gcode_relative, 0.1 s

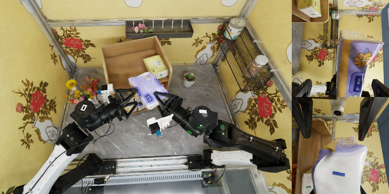R 184 -13 474, 73 68 -2, 0 2 100, 36. L 190 73 464, 53 -85 -3, 3 -2 100, 88. Camera -107 47 977, 51 -3 -86, -5 -100 0

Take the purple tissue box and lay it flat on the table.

T1 G91 G1 X0.5 Y-0.5 Z0.6 A0.3 B0.0 C-0.2 S30.6
T2 G91 G1 X6.6 Y-8.5 Z-0.5 A0.0 B0.0 C0.0 S82.7
